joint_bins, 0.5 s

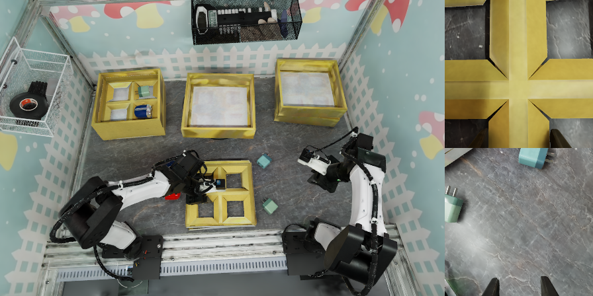R joints -23 64 50 -71 -25 -80, 192 -308 138, 24 36 -90, 85 -53 1, 28. L joints -45 87 39 -20 21 42, 173 50 31, 0 -50 -87, -100 1 0, 46. Camera -121 2 979, 45 -1 -89, -2 -100 0

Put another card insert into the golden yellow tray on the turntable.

128 128 128 128 128 128 78 116 82 175 48 116 96 119
